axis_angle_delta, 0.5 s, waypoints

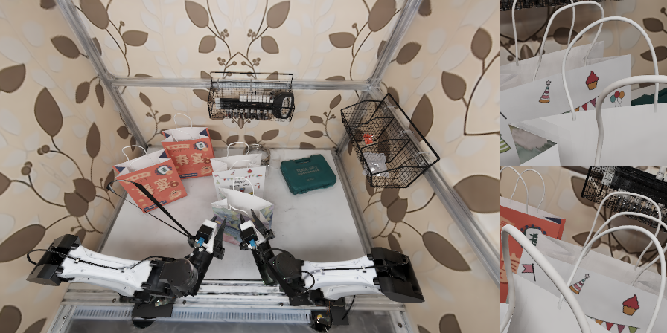R 170 -53 297, 91 38 16, 32 -90 29, 30. L 144 35 302, 94 -33 0, -33 -94 -9, 27. Camera -118 -60 891, 63 0 -77, 1 -100 0

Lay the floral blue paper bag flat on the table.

right position: 0.3 0.4 0.7; rotation: 0.91 0.08 0.41 2.3; gripper: 0.0
left position: 0.0 -0.1 0.0; rotation: 0.99 -0.09 0.04 0.7; gripper: 2.8
